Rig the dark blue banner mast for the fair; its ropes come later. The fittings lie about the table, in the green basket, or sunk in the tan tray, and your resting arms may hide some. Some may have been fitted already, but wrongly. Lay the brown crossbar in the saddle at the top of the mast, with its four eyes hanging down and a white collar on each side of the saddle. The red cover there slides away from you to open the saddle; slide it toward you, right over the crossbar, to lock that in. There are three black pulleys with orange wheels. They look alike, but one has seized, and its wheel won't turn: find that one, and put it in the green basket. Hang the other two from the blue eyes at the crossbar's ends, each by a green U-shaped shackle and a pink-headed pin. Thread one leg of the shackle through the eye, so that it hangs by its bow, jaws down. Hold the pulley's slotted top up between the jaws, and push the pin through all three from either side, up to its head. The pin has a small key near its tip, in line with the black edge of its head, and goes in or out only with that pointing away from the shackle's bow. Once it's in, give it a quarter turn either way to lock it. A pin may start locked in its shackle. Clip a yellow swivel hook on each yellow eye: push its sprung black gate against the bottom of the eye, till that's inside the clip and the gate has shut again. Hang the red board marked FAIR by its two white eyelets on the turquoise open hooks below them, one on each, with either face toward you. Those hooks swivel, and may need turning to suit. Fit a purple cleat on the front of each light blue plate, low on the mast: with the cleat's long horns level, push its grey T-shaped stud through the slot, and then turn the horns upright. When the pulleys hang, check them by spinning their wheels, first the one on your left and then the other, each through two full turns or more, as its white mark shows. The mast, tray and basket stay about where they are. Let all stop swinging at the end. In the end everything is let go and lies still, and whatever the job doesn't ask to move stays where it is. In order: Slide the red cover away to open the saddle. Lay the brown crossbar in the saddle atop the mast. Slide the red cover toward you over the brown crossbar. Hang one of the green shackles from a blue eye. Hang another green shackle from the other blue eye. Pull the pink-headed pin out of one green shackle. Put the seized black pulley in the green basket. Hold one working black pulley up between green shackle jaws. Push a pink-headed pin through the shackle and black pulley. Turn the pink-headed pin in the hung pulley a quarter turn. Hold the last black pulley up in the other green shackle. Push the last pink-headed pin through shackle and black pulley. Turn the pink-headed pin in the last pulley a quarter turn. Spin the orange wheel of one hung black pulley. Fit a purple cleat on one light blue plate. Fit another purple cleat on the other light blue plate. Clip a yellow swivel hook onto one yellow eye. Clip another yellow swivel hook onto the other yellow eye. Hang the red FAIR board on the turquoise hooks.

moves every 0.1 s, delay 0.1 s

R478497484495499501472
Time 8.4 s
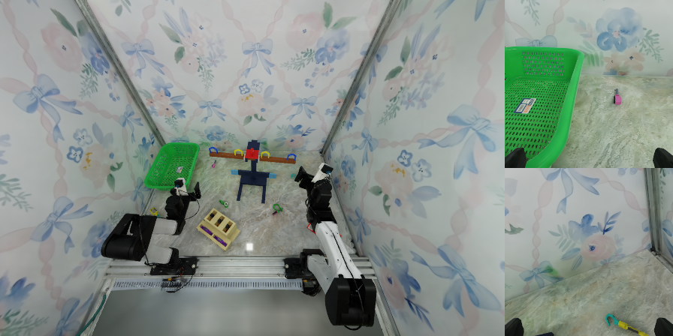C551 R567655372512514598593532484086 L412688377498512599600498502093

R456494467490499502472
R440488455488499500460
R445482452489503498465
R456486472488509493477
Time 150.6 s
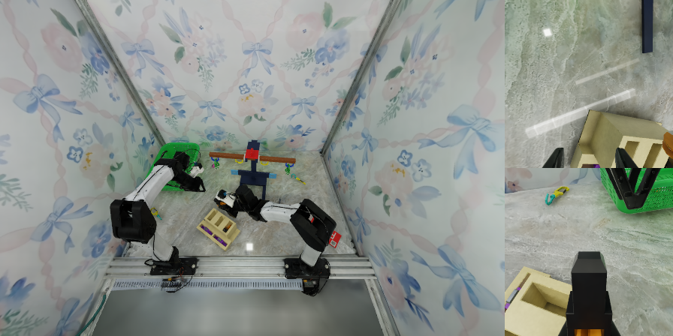C551 R457692346414545524526499597021 L430691369534593513592470475039

R478489556502499539490 L498529595527493511500
R476480563504496547490 L498522599529491510500
R472461559510491550490 L498518602531489509500
R471447553515487551490 L498516603531488508500
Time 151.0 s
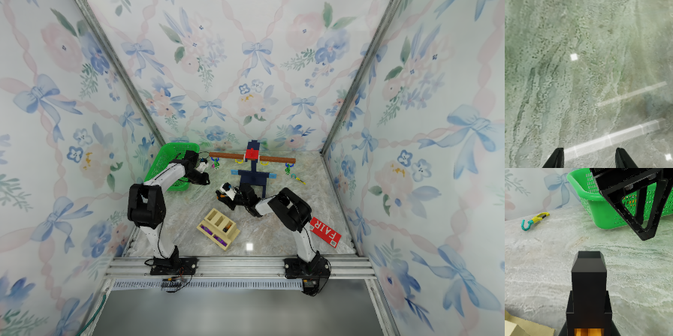C551 R449700371404511526527512595021 L430706396521592534596487476039

R480445535516486542490 L498515600531488507500
R490453519514487532490 L498514598530488506500
R499467501509490519490 L498506581526489504500
R502479494505493511490 L499498565523491502500
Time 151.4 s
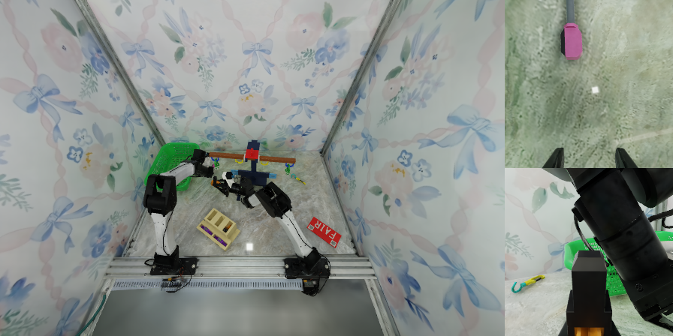C551 R443689380403479515514506599021 L429717419511584552599498484039

R503491493502496505490 L500489543517494501500
R503498495500498502490 L501485530514496500500
R504499504 L503485521510498500500
R505498512500500501490 L503489516508499500500
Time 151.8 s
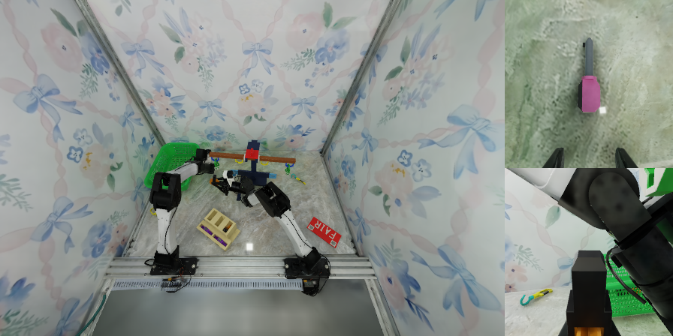C551 R443686379404476512512505599021 L428716424508580559599500487039

R505496519 L504491514507499499500
R506497523500501501490 L504491514507499499500
R505501522 L503493512506499499500
R504504521498499499490 L502496508503500500500
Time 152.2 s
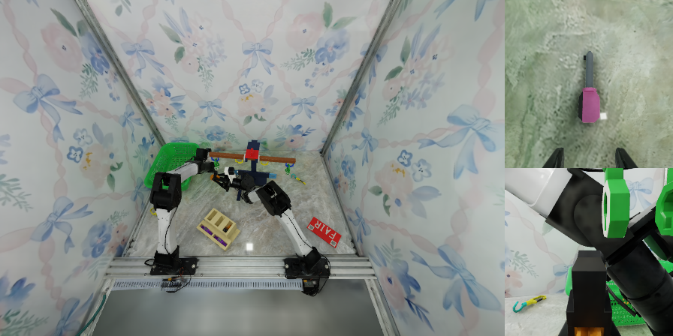C551 R445682385405472512513501599021 L429713427508577563599500488039

R502507517497499499490 L500499504
R502508514496499498490 L500501501
R501510509496500498490 L500502498
R500509505496500498490 L499502498
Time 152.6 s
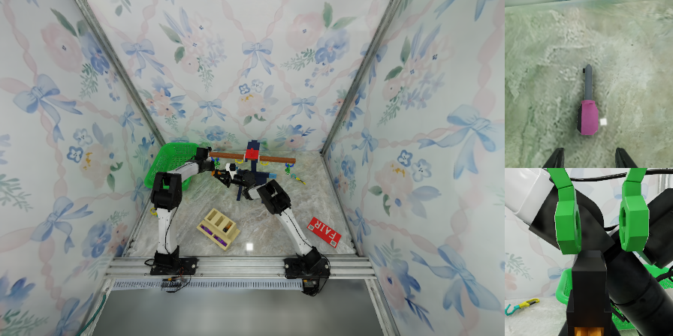C551 R446681389405471512512501599021 L429713428508576564599500488039

R500509504496500498490 L500502498
R500510504496500498490 L500502498
R500510504496500498490 L500502498
R500510504497500498490 L499502498
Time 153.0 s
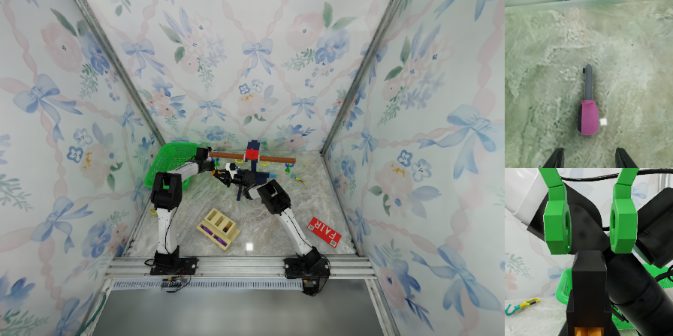C551 R446682389405472512511502599021 L429713428508576564599500488039

R500509503497500498490 L500502498
R501506503 L499502498
R501502502 L500502498
L500502498
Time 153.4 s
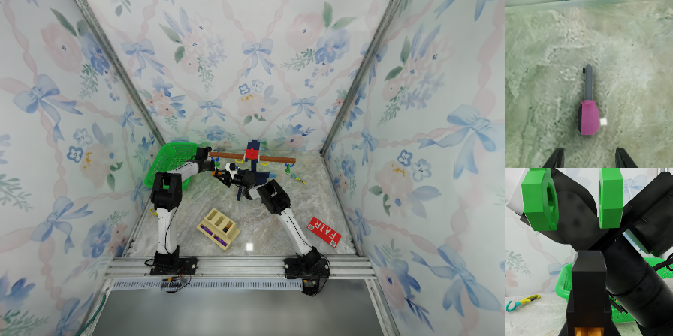C551 R446684390404474512512504599021 L429713428508576564599500488039

L500502498
L500502498
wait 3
L498508505
L496515511
L497520516
L499518520
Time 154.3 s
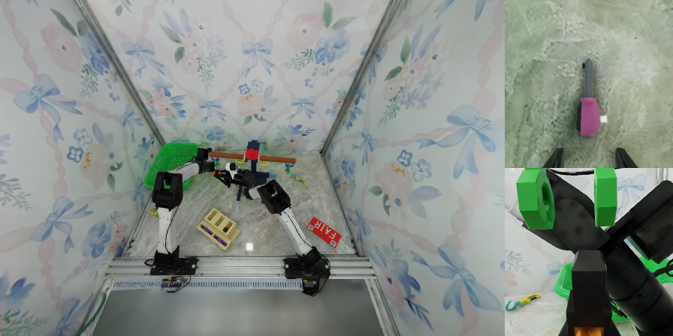C551 R446684390404474512512504599021 L429719429507579561599500488039

L499508519
L498499519504499499500
L498494515504499499500
L497494511504499499500
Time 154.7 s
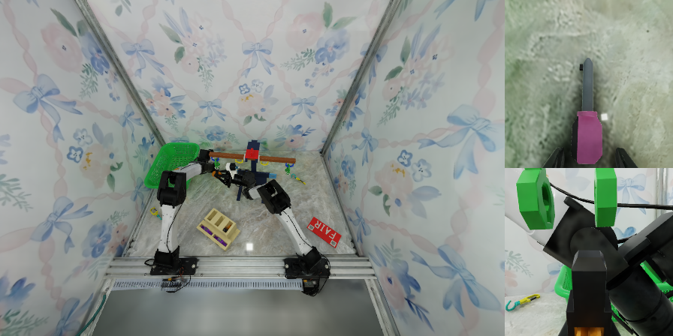C551 R446684390404474512512504599021 L430723432507579561599500487039

L497494508503499499500
L497494508503499499500
L497494508503499499500
L497494507503499499500
L497494507503499500500
L498494506
